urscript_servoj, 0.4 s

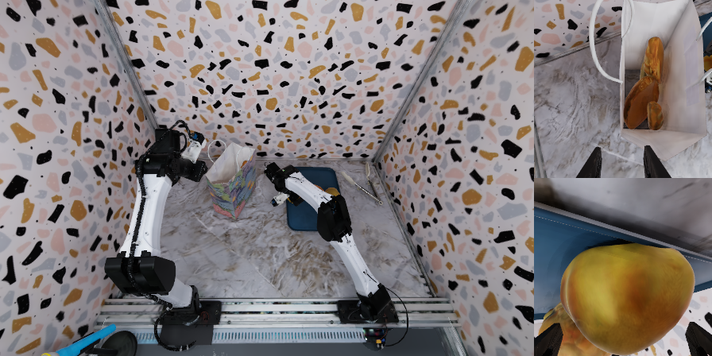R joints 34 149 136 -72 39 -84, 486 -102 60, 42 -48 -77, 86 49 15, 98. L joints 2 88 101 -63 14 20, 392 280 318, 64 -23 -73, -38 -93 -4, 34. Camera -133 64 896, 64 -2 -77, -1 -100 2
servoj([0.6016, 2.5987, 2.3789, -1.2647, 0.6847, -1.4720]) # right
rq_move(2) # right
servoj([0.0405, 1.5388, 1.7707, -1.0944, 0.2531, 0.3496]) # left
rq_move(168) # left

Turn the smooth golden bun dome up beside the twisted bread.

servoj([0.6521, 2.4726, 2.4499, -1.4016, 0.6983, -1.4120]) # right
rq_move(0) # right
rq_move(166) # left
